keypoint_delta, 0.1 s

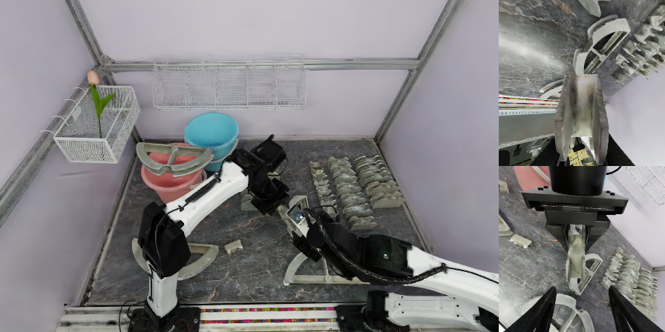R 150 630 313, -31 59 75, 69 -40 61, 67. L 98 669 380, 50 86 -8, 70 -35 62, 32. Camera 864, 0 77 64, 100 0 0

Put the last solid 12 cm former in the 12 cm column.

R500500500493500495499498502 L502497503485506481531485521
